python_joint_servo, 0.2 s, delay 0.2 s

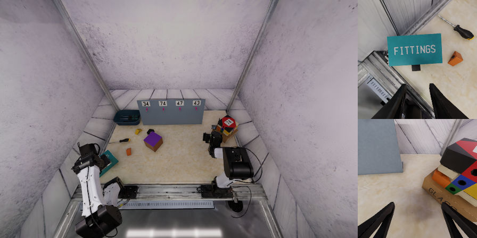R joints 0 89 26 35 8 0, 392 -332 92, 87 -15 -46, -14 -99 7, 87. L joints 34 42 42 -67 -6 -13, 127 413 150, 28 31 -91, 74 -67 0, 42. Camera -142 -67 893, 66 0 -75, 0 -100 0
right.servo_j([-0.002, 1.561, 0.451, 0.605, 0.145, 0.006])
right.gripper.move(0.087)
left.servo_j([0.595, 0.725, 0.735, -1.172, -0.105, -0.219])
left.gripper.move(0.042)

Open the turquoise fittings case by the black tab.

left.servo_j([0.615, 0.739, 0.606, -1.019, -0.117, -0.233])
